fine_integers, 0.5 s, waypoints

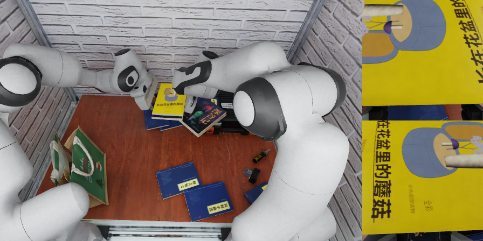R 570 -84 189, 5 26 -96, 99 -14 2, 26. L 592 80 170, -5 -39 -92, -99 14 0, 76. Camera -115 -40 891, 63 -1 -78, 1 -100 3
56950,-8409,18869,-22307,-19508,-3146,2603,59231,7987,16993,18484,-21264,3792,7575

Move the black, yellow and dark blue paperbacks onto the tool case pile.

54969,-10428,19869,-24524,-16222,-4350,2616,58326,-2022,17993,14820,-23597,3122,7800
